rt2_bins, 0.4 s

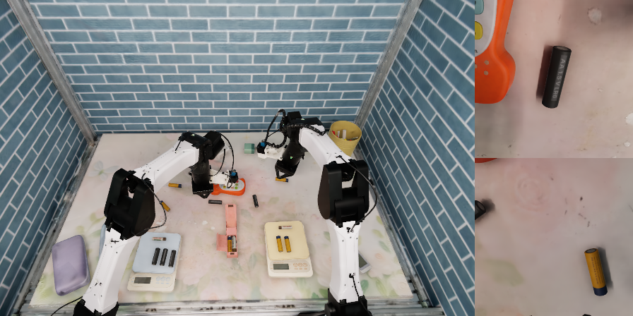R 462 -207 96, 10 20 -97, 90 -44 0, 29. L 399 61 71, 2 -1 -100, -99 -11 -2, 22. Camera -143 -31 866, 66 -2 -75, -3 -100 1

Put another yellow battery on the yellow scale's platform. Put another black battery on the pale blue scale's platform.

0 144 108 107 129 127 150 174 134 109 124 129 128 103 196
